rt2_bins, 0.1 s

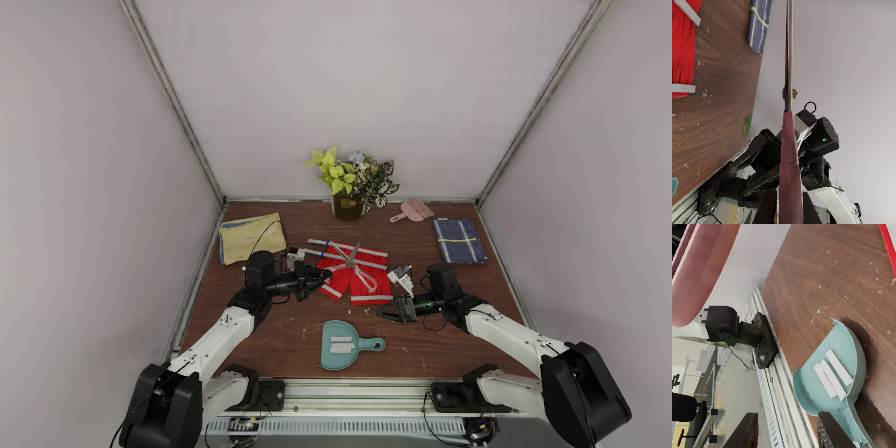R 186 -65 152, -6 94 -33, 47 -27 -84, 33. L 260 89 223, 30 -93 -19, 19 -14 97, 9. Camera -98 64 895, 63 0 -78, 0 -100 0

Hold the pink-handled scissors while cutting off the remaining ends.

0 130 125 131 133 137 123 166 127 127 128 128 128 127 255
